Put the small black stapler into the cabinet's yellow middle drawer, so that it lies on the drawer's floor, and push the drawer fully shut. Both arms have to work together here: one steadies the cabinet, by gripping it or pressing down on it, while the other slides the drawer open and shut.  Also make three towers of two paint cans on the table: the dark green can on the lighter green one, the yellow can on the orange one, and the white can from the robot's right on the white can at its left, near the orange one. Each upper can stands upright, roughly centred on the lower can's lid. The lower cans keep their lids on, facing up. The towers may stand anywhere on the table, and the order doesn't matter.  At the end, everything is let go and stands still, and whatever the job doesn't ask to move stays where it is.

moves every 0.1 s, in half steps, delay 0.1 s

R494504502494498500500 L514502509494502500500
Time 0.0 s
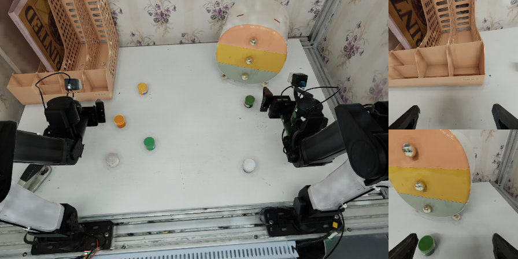C558 R565648380496516599600505503089 L410656375482538591598515514089

R488510501488496497500 L525504517486506497500
R476518505474492495492 L554506537470512496492
R463516510466488492492 L573506554460516494491
R447526513452482490487 L597516565444520491487
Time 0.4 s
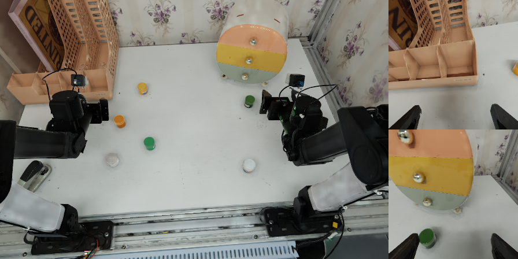C558 R564651379495523597600504504085 L414657377485543589598516509085

R441550509437480485491 L607540561426522490492
R442568499429478484489 L612560552416524490489
R444576491425478482493 L610566538412526490493
R455574484433482485492 L591566513420522492492
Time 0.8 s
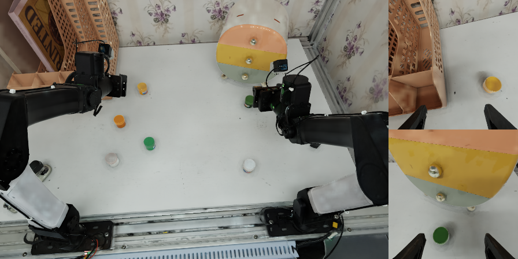C558 R555651384488543589599501512070 L431653395498561579599513493070

R463570480441484487495 L572560496428518492500
R473558475452488490500 L551550481442512495500
R479540479464490492500 L539540482452508496500
R485522485478492497500 L525530477466504496500
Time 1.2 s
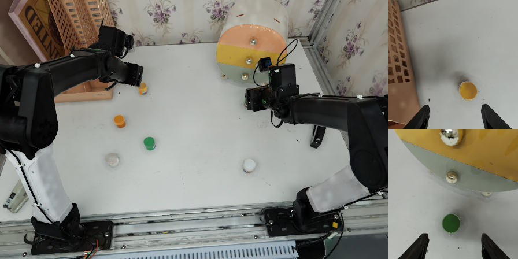C558 R549660384486569571598500520062 L445659402508583555598505479062

R488510491488494499500 L515522479476502497500
R492504496494494500500 L507516478484500499500
R492498500 L505508486490500499500
R492496504 L506504494494500498500
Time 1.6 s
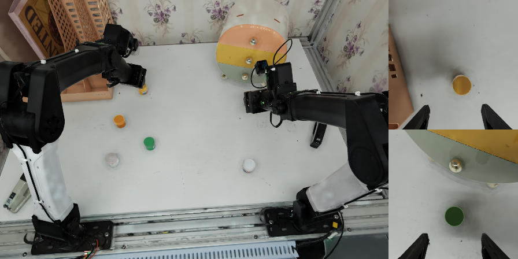C558 R548663382486574566598500521062 L447661400509588547597502477062

R492496504 L506504496
R492496506 L506504498
R494496504 L504504498
R496498502
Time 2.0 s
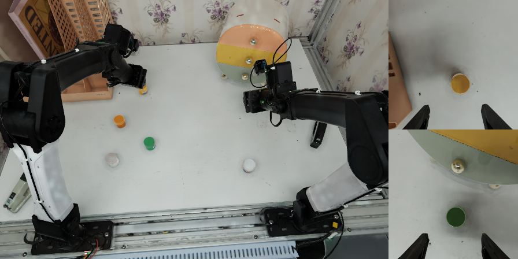C558 R547662382485574566597500523062 L447662400510589545597501477062

hold
hold
hold
R500508508 L502508508
R499516516 L505518512
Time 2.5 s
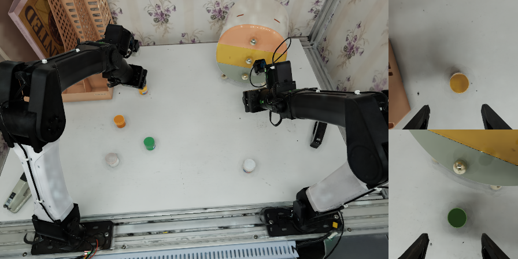C558 R547662382484574565597500523062 L448662399510589545597500477062

R496536534 L513544525
R495548552 L520562535
R495548552506502502500 L518566535
R498542542510502503500 L513560529
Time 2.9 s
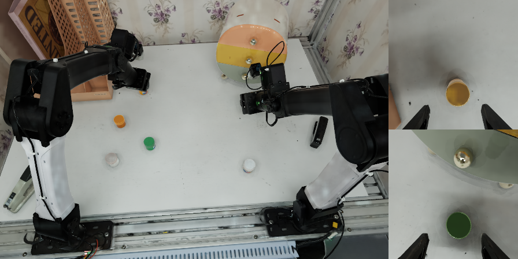C558 R546671385485577562597500524062 L450670402510590542597500477062

R498522530512502503500 L505536522506498500500
R501510524512502503500 L501522518508498500500
R503502516510502503500 L499510512508498500500
R503500510508502502500 L500506508506500500500
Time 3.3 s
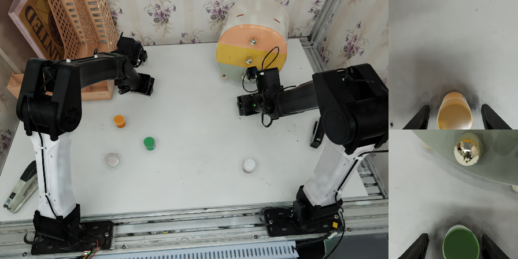C558 R545677389484576563597500524062 L451677404510590543597500477062

R506500506506502502500 L498506504
R506502502 L496508498
R506504498 L494508498
R508506498 L494508498
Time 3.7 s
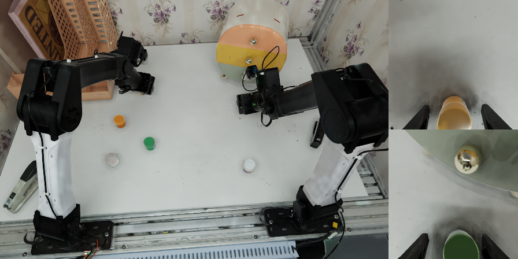C558 R545676390483574565597500524062 L451677405511589544597500477062

R508506496 L494510496
R506506496 L496510494
R504504498 L496506496
hold
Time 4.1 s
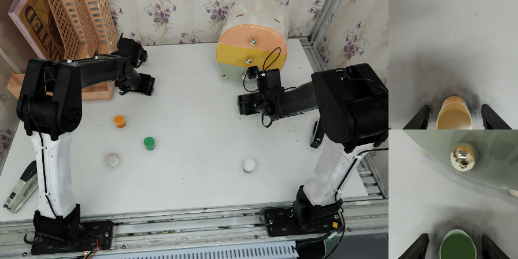C558 R546676390484574565597500524062 L451678405511589544597500477062

hold
hold
hold
R500500498500500498460 L498500500500500502460
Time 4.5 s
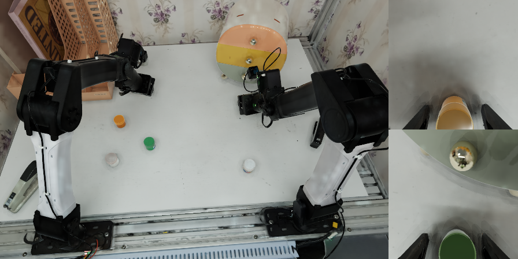C558 R546677390484574565597500524062 L451678405511589544597500477062

R500500498500500500460 L498500500500500502460
R500500498500500500460 L498500500500500500460
R500500500500500500467 L498500500500500500467
R500500500498500500467 L500500500500500500467
